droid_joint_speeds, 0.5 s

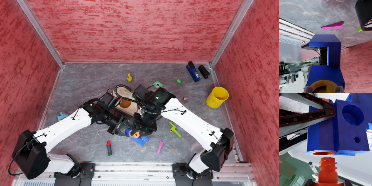R joints 48 91 92 -84 -34 54, 126 -20 238, -36 43 -83, -15 -90 -41, 31. L joints -38 83 59 -46 48 -103, 157 20 167, -29 -72 -63, 85 -49 17, 36. Camera -83 -38 924, 52 1 -85, 1 -100 -1

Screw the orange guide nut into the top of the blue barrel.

[0.00, -0.01, -0.01, 0.00, 0.00, 0.00, 1.00, 0.00, 0.00, 0.00, 0.00, 0.00, 0.00, 1.00]
